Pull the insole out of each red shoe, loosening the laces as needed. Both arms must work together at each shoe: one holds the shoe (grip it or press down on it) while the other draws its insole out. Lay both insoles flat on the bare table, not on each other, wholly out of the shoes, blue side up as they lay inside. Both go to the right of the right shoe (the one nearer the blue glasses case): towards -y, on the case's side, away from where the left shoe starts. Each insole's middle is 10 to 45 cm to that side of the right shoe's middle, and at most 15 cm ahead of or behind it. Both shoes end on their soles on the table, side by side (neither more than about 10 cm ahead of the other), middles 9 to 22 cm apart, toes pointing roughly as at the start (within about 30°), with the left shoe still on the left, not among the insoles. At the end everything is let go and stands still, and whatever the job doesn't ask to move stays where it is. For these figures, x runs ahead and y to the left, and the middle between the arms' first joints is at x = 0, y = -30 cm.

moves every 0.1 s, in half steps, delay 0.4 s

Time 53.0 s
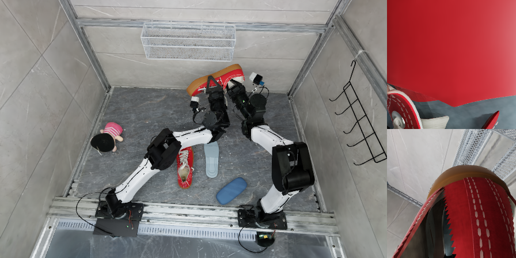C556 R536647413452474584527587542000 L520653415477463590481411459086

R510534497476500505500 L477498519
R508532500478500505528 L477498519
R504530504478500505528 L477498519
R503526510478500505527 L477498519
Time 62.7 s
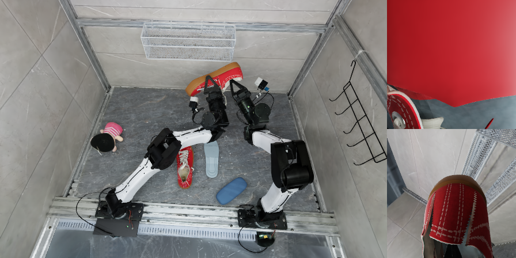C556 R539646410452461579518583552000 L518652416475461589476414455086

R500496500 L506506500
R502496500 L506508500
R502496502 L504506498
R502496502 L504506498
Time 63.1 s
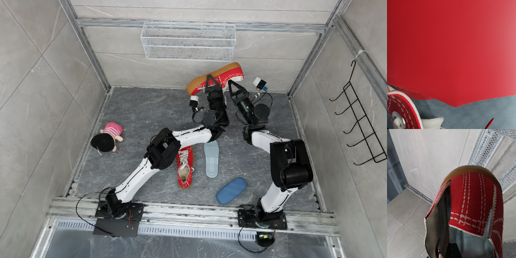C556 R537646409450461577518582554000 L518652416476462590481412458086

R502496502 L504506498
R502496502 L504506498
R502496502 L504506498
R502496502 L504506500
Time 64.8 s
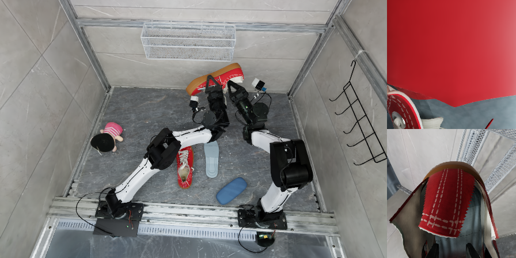C556 R538650411450467580518586547027 L518652416476462590481412458086

R497502516490508497500 L504504502
R497504516484510495500 L506504500
R497506518476514493500 L506504500
R499508514469514492500 L506504500
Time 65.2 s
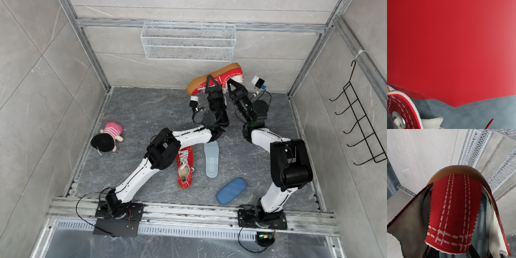C556 R537648412450467580519586547027 L518652416476462589480412457086

R502506508476512493500 L508502496
R504502504484510495500 L510502493
R506500500492508496500 L512502493
R504498500494506496500 L512502493
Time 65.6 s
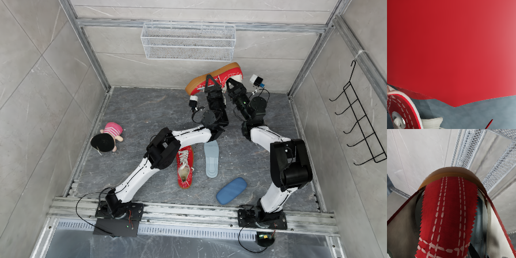C556 R536649415452476585522590538027 L517652417475462589481411457086

R504496498496506498500 L510502493
R504496498496506498500 L510500493
R504496498498506498500 L510500493
R502494498 L508500494
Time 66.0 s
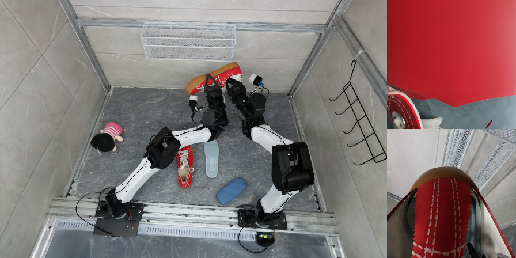C556 R536649416453480586524591534027 L517652417476462589482411458086

R502494498 L508500496
R500494498 L508500496
R500494498 L506500496
R500494500 L506500496
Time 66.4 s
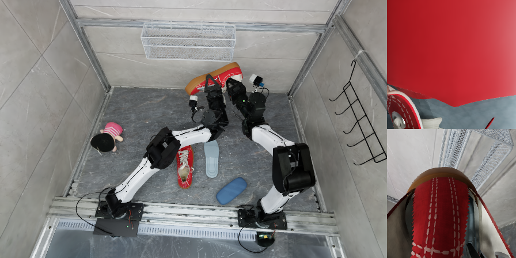C556 R536650416455483588525591531027 L518652417476462589481411458086

R500492498508496502500 L506500496
R498488496516494503500 L506500496
R498488498516494503500 L506500496
R498488500516494505500 L506502498
R498488502514496503500 L506502498
R498490504512496503500 L508502498
R500492504506498504500 L508502496
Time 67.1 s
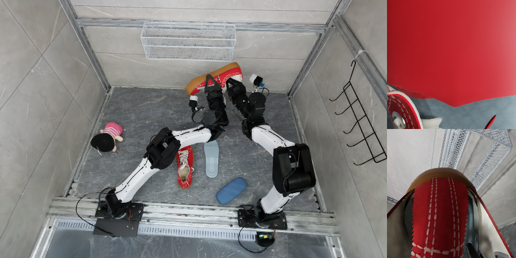C556 R536649416455482588526591532027 L518652417476462589481411458086

R500494506502500502500 L508502496
R500494504 L508502496
R500494504 L508502496
R498494504 L508502496
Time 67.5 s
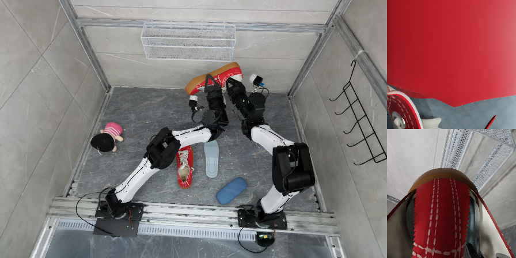C556 R536649416455481587526591533027 L517652417475462589481411457086

R500494504 L508502496
R500494504 L508502496
R500494504 L508502496
R500494504 L508502496
R500494504 L508504496
R500494504 L508502496
R500496502 L508502496
R500496500504498502500 L508502496
R502496500 L508502496
R502498500504498502487 L508502496
R502498500504498502487 L508502496
R500502500504498502493 L504502498
R500508502
R500508502
R500508502
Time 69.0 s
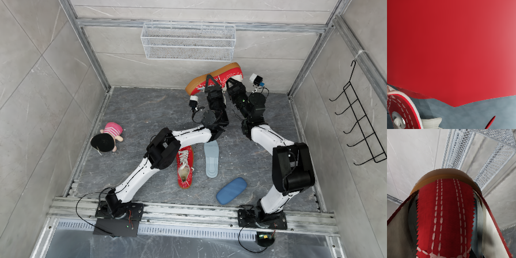C556 R536648416455479587525590535015 L518652416476462590481411458086

R500508502
R500508502
R502508502
R502510502
R502510502
R504512502
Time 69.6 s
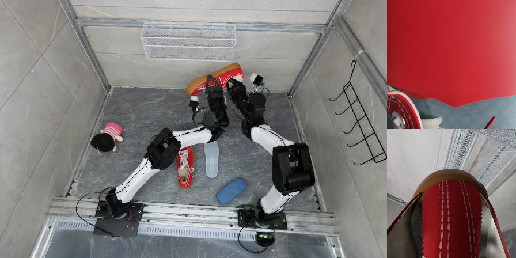C556 R536648415455479586525590536015 L518652416476462589480412458086

R504512502
R502512502
R500512502 L500502504
R500512504
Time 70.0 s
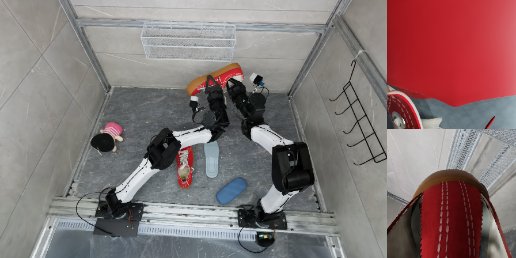C556 R536647415454477586524590537015 L518652416476462589480412457086

R500510504
R500510502
R500508502
R500508502
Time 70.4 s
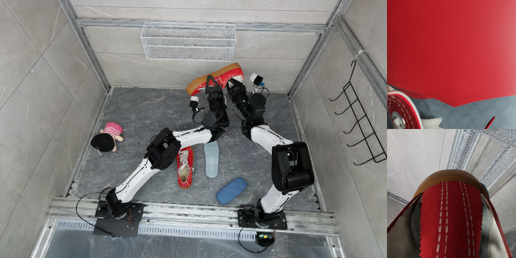C556 R536648415454477586524590537015 L519652416476462589480412457086

R500508502
R500506502
R500506502
R500506502
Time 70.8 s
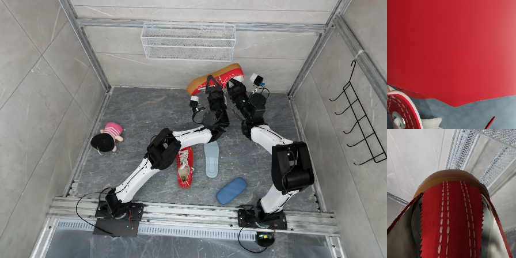C556 R536648416455477586524590537015 L519652416477462590481411458086

R500506502
R500506500
R498506500
R498504500
hold
L496498500
L496496500
R500502498500500500492 L496496500
R500502496502498500492 L496496500
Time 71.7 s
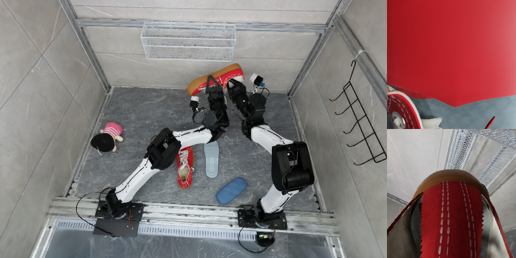C556 R536649416455478586524590536015 L519653416477462590481411458086

R502504496 L496494498
R502504494 L494490498
R502498494 L492492498
R502488492506498502500 L490496501
R500484492508498502500 L488496501
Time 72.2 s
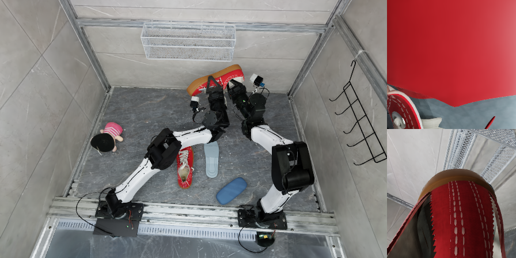C556 R536649416455478587524590535004 L520653417478462590482411458086

R500484492508498502500 L488496501
R500482492508498502500 L490496501
R502480492508498502500 L490496501
R500482492508498502500 L490498501
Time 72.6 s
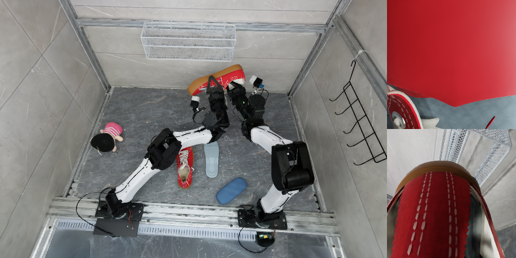C556 R536652416455480587525591534004 L520653416479461590482411457086

R500482492508498502500 L490496501
R500482494506498502500 L490498501
R500486496 L492498502
R502488496 L492498502
R502488498 L494498502
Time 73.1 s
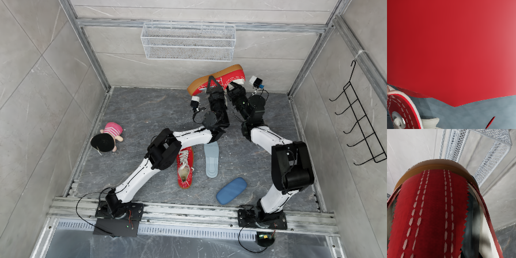C556 R536651415454479586524591535004 L520653416479461590481412457086

R502490498 L494496502
R504492498 L496496502
R504492500 L496494502
R502492498 L498494500
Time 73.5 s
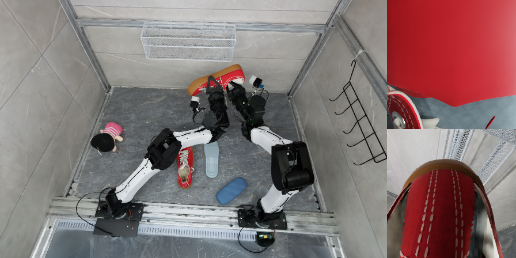C556 R536651415453478586524590536004 L520653416478462590481412458086

R502492498 L498494500
R502492498 L500494500
R502492498 L500494500
R502492498 L500494500
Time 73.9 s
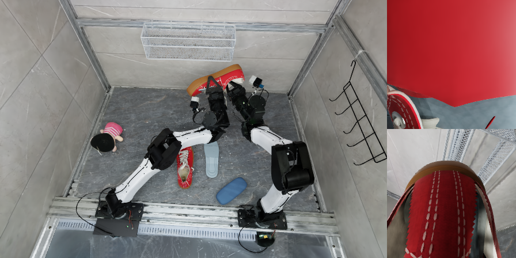C556 R536650415453478585523590536004 L519653416477462590481411458086

R502494498 L500494500
R502494500 L500496500
R500498500
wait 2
R500498500500500500495
R500498500500500500495
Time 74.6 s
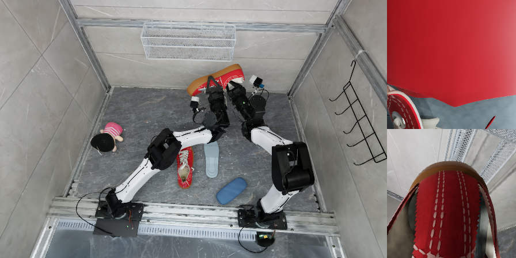C556 R536650414453477585523590537004 L519653416477462590481411458086

L500496498
hold
hold
hold
hold
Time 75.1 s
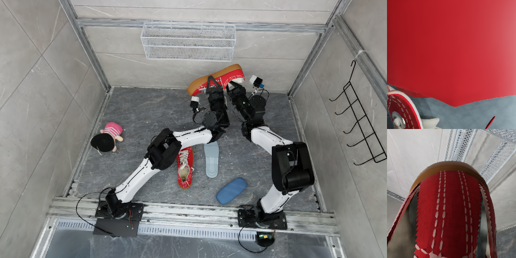C556 R536650414453477585523590537000 L519653416477462590481411458086

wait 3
R500500500504498500521
R500498500508498502521
R500496498512496503516
R500500500514494503500 L502504500
R496504506510496503500 L502506502
R497508512506496502500 L504510502
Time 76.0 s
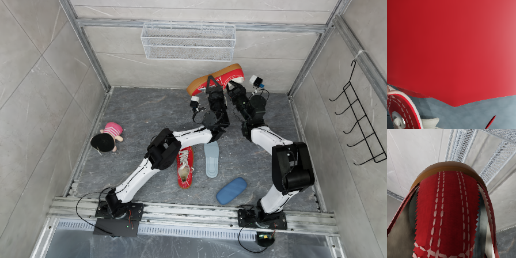C556 R536649414453476585523590538020 L519652416477462590481411458086

R495508518 L504512502
R493508522 L504510502
R495510522494500498500 L504510502
R497514520490504499500 L508512500
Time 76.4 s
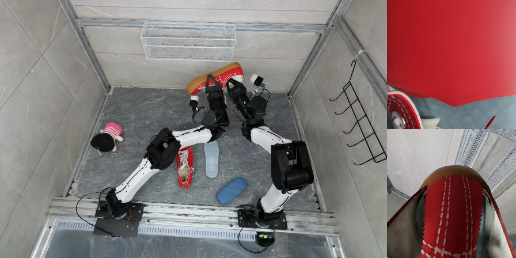C556 R536647414452471583521588543020 L518651416476462589480412457086

R497516518484504497500 L508510498
R499518518480506495500 L510510497
R501518516484506495494 L508510498
R503518512488506497494 L508510498
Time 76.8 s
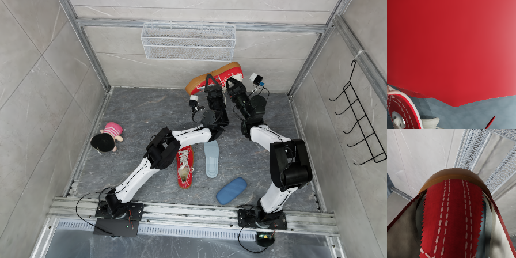C556 R535646415452471583521588543020 L518651417476462589480412457086

R503518512490506497500 L508510498
R503522512492506496500 L508508498
R503522512492506496500 L508508498
R503522512492504498500 L506508498
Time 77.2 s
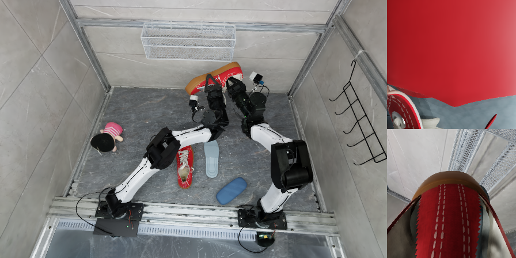C556 R535647416452475584522589539015 L518651417476462589481412457086

R501522512492504498500 L506508498
R501522512492504498500 L506508498
R501522512492504498500 L506506498
R501520512494504498500 L506506498
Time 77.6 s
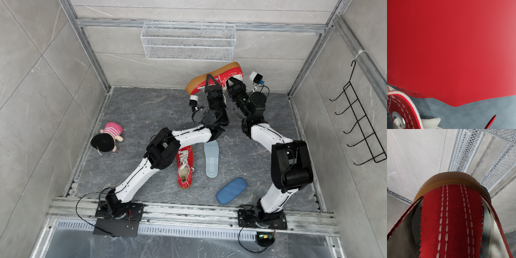C556 R536647417453476585523590538015 L518651417476462589481411458086

R501518510494504498500 L506506498
R501518510494504498500 L506504498
R501516510494502498500 L504504498
R500514508 L504502498
R500512508 L504500498
R500510506 L506498498
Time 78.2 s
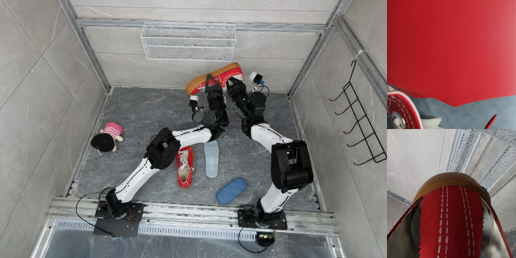C556 R536647417453477585523590537015 L518652417476463590481411458086

R500510506 L506498498
R502506506500500502506 L506498498
R502504504504500502506 L506498498
R502500502508498504500 L506498498
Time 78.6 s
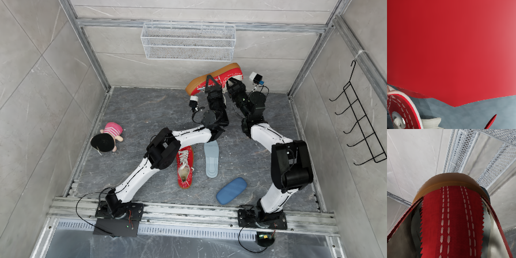C556 R536648417453478586524590536015 L518653417476463590482411458086

R504494500510496505500 L508498498
R504492500510496505500 L508498498
R502492500510496505500 L508498498
R500494500508496504500 L508498498
R500492500508496504500 L508498498
